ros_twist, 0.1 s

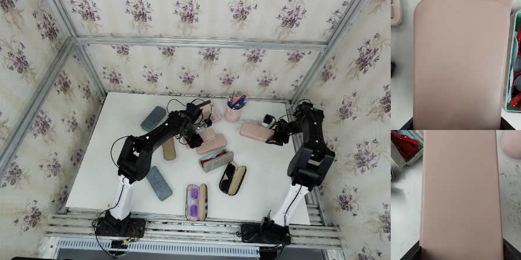R 416 -346 135, 18 51 -84, 95 -31 1, 69. L 408 8 84, 17 -29 -94, -86 -52 0, 69. Camera -121 -2 995, 54 1 -84, 4 -100 1

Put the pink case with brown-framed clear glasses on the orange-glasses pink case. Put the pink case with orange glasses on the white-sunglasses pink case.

right_twist: {linear: {x: 0.000, y: 0.000, z: 0.000}, angular: {x: 0.00, y: 0.00, z: 0.00}}
right_gripper: {position: 0.045}
left_twist: {linear: {x: 0.000, y: 0.000, z: 0.000}, angular: {x: 0.00, y: 0.00, z: 0.00}}
left_gripper: {position: 0.045}
